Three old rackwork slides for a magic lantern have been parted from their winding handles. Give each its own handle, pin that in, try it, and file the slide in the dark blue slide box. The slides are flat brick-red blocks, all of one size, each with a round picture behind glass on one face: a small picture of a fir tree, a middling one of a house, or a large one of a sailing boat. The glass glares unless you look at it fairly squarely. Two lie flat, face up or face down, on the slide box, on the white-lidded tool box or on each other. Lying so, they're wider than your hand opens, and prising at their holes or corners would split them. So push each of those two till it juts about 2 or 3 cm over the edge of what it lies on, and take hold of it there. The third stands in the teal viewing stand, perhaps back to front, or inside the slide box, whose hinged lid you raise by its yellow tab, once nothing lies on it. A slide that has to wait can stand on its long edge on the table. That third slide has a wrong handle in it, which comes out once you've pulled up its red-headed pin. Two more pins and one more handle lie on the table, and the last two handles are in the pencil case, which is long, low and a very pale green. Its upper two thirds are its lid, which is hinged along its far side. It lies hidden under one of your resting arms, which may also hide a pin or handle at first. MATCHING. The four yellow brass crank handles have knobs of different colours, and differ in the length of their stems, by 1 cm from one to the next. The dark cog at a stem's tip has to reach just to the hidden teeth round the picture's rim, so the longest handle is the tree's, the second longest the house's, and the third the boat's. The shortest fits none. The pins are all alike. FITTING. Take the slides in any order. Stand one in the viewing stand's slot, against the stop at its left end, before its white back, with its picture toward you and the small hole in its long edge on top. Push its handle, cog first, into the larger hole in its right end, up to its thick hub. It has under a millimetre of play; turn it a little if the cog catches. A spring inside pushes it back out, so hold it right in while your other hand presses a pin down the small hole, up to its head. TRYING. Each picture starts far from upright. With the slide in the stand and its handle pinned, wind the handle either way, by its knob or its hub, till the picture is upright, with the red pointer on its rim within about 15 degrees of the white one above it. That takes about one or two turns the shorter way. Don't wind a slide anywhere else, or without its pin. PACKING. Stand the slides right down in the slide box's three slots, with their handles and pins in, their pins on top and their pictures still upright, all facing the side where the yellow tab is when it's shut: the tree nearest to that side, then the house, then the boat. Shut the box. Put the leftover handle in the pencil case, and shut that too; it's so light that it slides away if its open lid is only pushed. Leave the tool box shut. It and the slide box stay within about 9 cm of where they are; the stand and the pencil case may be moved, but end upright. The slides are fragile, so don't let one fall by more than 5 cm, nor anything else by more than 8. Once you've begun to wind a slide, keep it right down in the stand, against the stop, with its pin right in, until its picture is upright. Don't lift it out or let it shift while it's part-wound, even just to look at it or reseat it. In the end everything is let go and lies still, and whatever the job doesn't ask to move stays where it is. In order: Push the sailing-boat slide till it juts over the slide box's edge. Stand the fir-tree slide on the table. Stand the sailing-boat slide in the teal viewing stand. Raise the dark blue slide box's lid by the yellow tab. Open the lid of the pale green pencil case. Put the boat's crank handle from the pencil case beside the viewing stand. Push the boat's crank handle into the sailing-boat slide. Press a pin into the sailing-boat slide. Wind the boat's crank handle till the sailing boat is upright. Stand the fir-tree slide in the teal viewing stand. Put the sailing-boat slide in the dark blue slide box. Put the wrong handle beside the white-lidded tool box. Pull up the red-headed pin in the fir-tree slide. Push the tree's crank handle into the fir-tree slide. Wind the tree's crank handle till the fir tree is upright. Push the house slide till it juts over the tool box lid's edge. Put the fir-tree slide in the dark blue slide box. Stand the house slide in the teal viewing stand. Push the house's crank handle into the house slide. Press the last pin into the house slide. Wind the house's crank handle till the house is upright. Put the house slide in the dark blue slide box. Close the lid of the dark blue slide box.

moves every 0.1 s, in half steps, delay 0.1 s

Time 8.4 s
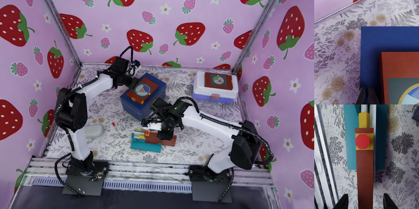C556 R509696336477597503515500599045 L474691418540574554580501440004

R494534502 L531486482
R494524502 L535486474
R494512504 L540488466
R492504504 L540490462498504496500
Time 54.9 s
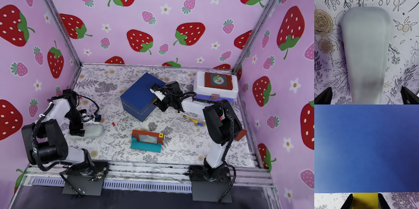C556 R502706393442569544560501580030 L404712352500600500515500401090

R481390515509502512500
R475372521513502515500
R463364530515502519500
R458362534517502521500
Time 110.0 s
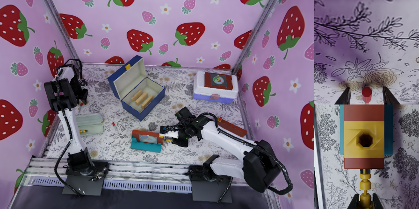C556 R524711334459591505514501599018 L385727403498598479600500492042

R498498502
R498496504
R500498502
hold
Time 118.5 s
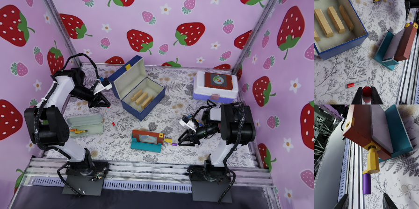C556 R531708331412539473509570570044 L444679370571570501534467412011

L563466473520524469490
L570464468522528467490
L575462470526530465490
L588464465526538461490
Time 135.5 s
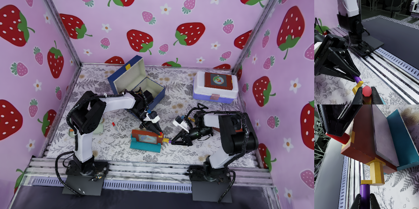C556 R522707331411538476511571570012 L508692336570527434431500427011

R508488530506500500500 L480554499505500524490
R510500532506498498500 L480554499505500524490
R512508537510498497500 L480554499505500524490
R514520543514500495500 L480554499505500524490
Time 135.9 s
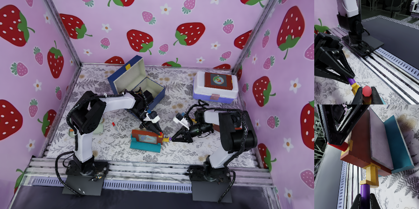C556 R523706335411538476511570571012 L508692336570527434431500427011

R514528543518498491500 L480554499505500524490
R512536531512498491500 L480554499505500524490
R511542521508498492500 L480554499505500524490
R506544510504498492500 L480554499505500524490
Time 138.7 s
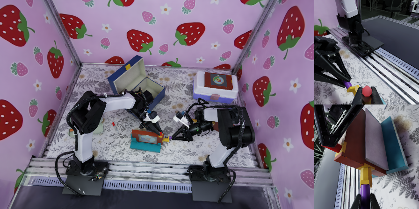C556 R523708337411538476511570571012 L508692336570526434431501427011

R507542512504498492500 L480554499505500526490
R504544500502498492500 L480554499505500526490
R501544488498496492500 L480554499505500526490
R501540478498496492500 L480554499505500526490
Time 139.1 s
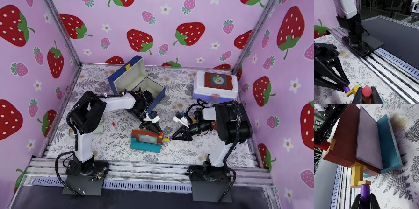C556 R523711338411538476511570571012 L508692336570526434431501427011

R502536470495496490500 L480554499505500526490
R502530462494496490500 L480554499505500526490
R500522454490496491500 L480554499505500526490
R500510452486498493500 L480554499505500526490
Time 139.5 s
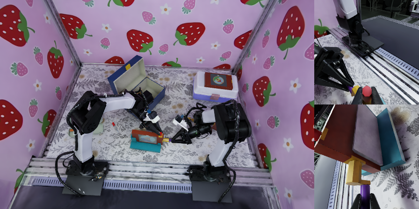C556 R523714335411538475511570570012 L508692336570526434431501427011

R498498452486498495500 L480554499505500526490
R498488454484498497500 L480554499505500526490
R498480456482498499500 L480554499505500526490
R498476468488498499500 L480554499505500526490
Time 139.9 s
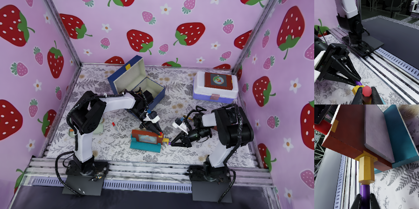C556 R522713330410537475510572568012 L508692336570526434431501427011

R499472478492500498500 L480554499505500526490
R503474490498500498500 L480554499505500526490
R506476498502500496500 L480554499505500526490
R506480508 L480554499505500526490
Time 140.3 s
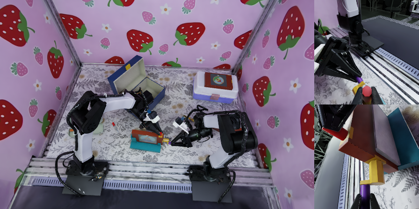C556 R522709330410537476510571570012 L508692336570526434431501427011

R507478516498500498500 L480554501505500526490
R507484518498500498500 L480554501505500526490
R507490514 L480554501505500526490
R504494506498500500500 L480554501505500526490
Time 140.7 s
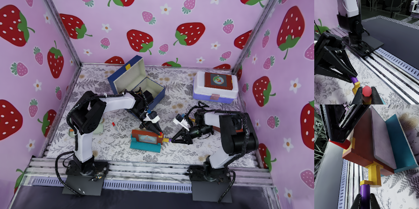C556 R522706333411538477511570571012 L508692336570526434431501427011

R504498498498498498500 L480554501505500526490
R504504492 L480554501505500526490
R503508488498496496500 L480554501505500526490
R503508486498496496500 L480554501505500526490
R503508488498498496500 L480554499505500526490
R503508488496498496500 L480554501505500526490
R503508488496498496500 L480554501505500526490
R503508490498498496500 L480554501505500526490
R503508490498498496500 L480554501505500526490
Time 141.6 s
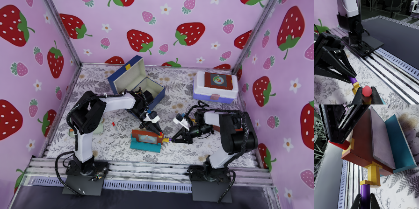C556 R522706333411538476511570571012 L508692336570526434431501427011

R503508490 L480554501505500526490
R504506492 L480554501505500526490
R504506494 L480554501505500526490
R504506496 L480554501505500526490
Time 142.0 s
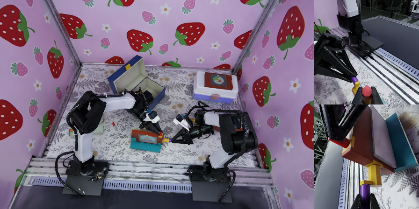C556 R523707332411538476511570570012 L508692336570526434431501427011

R504504496 L480554501505500526490
R502504496 L480554501505500526490
R502504496 L480554501505500526490
R502504498 L480554501505500526490
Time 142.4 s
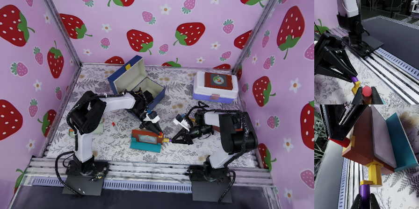C556 R523707332411538476511570571012 L508692336570526434431501427011

R502504498 L480554501505500526490
R502504498 L480554501505500526490
R502504498 L480554501505500526490
R502504498 L480554501505500526490
R502504498 L480554501505500526490
R502504498 L480554501505500526490
R502504498 L480554501505500526490
R502504498 L480554501505500526490
R502504498 L480554501505500526490
R502502498 L480554501505500526490
L480554501505500526490
R502502498498500496525 L484542499503500520490
R502502498498500496525 L490528499501500514490
R498498502500502502514 L492520500501500510490
R494492506502502506500 L496512500500500506490
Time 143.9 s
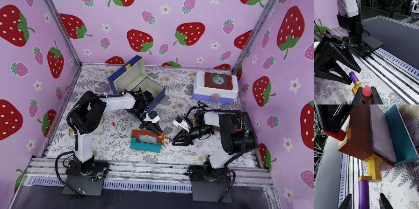C556 R524708331413542474513571569036 L508692336570526434431501427011

R494490508502502508500 L498506500500500504490
R494490508504502508500 L500502500500500502490
R508484508506498508500 L498502502500500502523
R524480505510494507500 L498502502500500502523
R541472510506496506500 L498502502500500502519
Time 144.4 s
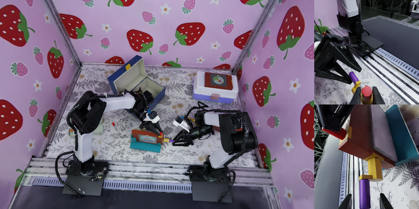C556 R524708331413541474512571570036 L508692336570526434431500427024

R553472511498498502500
R545478514492500494508
R533482514487502489508
R523484517481508481505 L492484504
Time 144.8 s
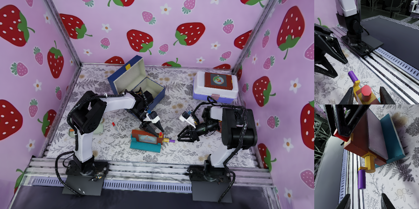C556 R531704336411541478514570570042 L508693336570527433431499427034

R521486521477516473500 L486470507502502498500
R525484523472526467500 L481454515
R529482525470534465500 L477446523502500500500
R533486524468540468500 L477448523502498506510
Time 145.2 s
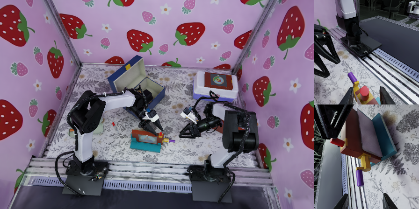C556 R533701339415548481527573563044 L507689337569527433430500428034

R535488524468544470500 L479452519501498510510
R537490524471546471500 L479462511503498524506
R539488524473546471500 L478466509508496534500
R541488524475548473500 L476474505510494544500
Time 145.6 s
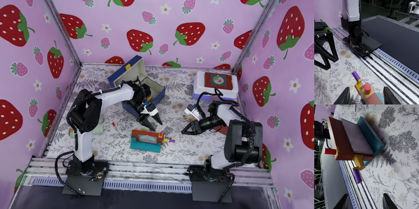C556 R537698341418557491548576544044 L505683340568532434431498428044

R541486524475548475500 L472474503513490549500
R543486522475550477500 L472472499517488549500
R545486522477550479500 L470474500519486549500
R545486520477552481500 L472480495521484549500
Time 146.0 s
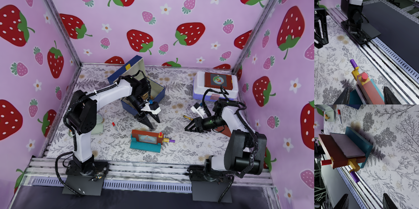C556 R542696343424565502564574522044 L502681342561550439435487425044

R547486518479552481500 L472486495523480549500
R547486518479552483500 L472492497524476547500
R549486518479552483500 L472492501528474543500
R549486516479554483500 L474496503530470539500
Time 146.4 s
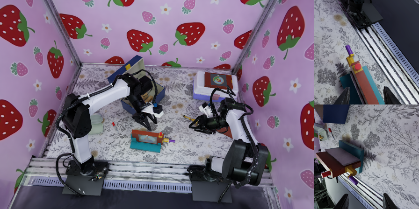C556 R548694345430571513571570497044 L499681340550569448445480419044

R551484515479554485500 L474504505534468536500
R553484515481554485500 L474514507536464532500
R555484517481554485500 L476520509537462528500
R555486515483554485500 L479526515537458522500
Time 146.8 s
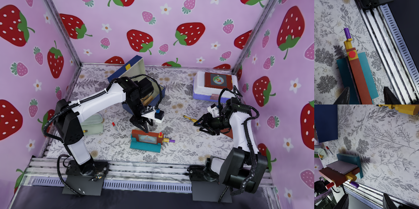C556 R554692345439576521570565470044 L494683337540584463458481411044

R557486515483554485500 L483526519539458516500
R559486515483554485500 L489534525539460510500
R561484517483556485500 L497538526536462504500
R563486519485556485500 L506522530530472496500
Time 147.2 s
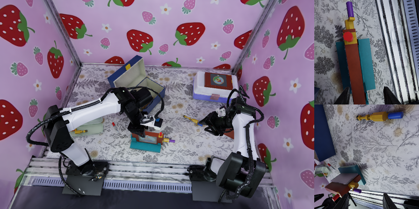C556 R560691346449581527562557447044 L489690335532593481474489404044

R565486517485556485500 L514502531524480493500
R567488519485556483500 L518484531517486489500
R569486519485556483500 L515480525515490487500
R569488521485556481500 L513480517511494489500
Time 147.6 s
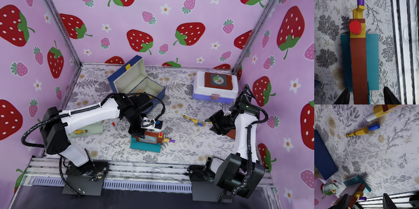C556 R567689347460586531548549427044 L489694337530595490482495402044

R573490522485556481500 L513480515511496489500
R575494522483556481500 L509484512508496492500
R577496524483558481500 L506490508506498494500
R579496526485558477500 L504496504
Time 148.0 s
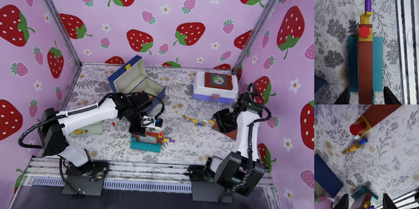C556 R575689349472591530530538413044 L490692339534594495484500401044

R580496528485558475500
R582498530487556473500
R584500532486556471500 L498504498
R582502534486554471500
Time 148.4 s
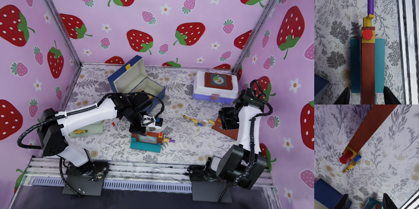C556 R583690350486596524508526404044 L491691339535593496484502401044

R580502534484552469500
R578504534484552467500
R576506530484552465500
R559500523490538470500
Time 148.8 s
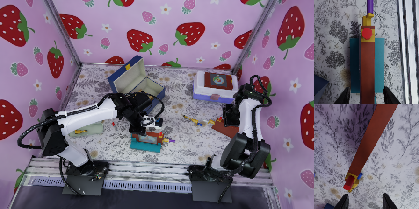C556 R591692353499599514488514402044 L490692339535594496484501401044

R557500519490538470500
R553500517489536473500
R549502518489532475500
R544504508487532477500
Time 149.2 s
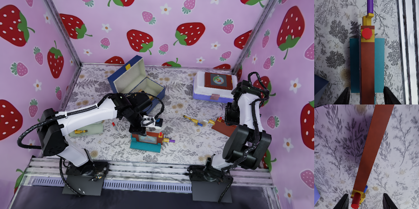C556 R596694355509599505472508404044 L490692339535594496484501401044

R540502502487530477500
R538502498487530479500
R532500500489524481500
R530498496489522483500
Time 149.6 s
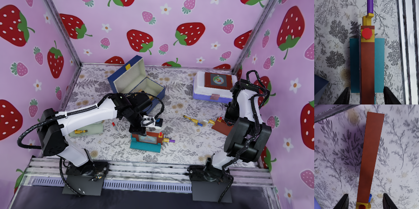C556 R598696355514599497460503408044 L490692339535594496484501401044

R530498494487524483500
R528498493489522485500
R526496495491514484500
R522494497495508486500
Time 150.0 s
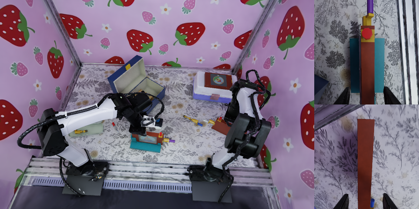C556 R600697354515598491451499413044 L490692339535594496484501401044

R522492501495504486500
R522492503497504486500
R522492503497502486500
R522494503497502486500
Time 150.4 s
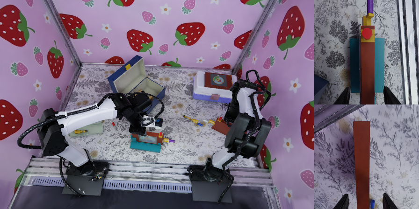C556 R600697353516598489449499414044 L490692339535594496484501401044

R518494503497500490500
R512496503498500492500
R508498502
hold
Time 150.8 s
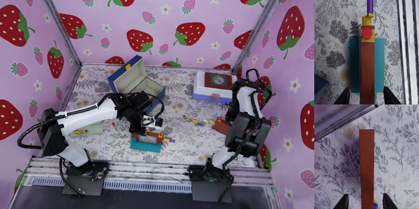C556 R602696354520597488448500414044 L490692339535594496484501401044

hold
hold
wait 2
R500514502 L504510500
R500528502502498502500 L508522502
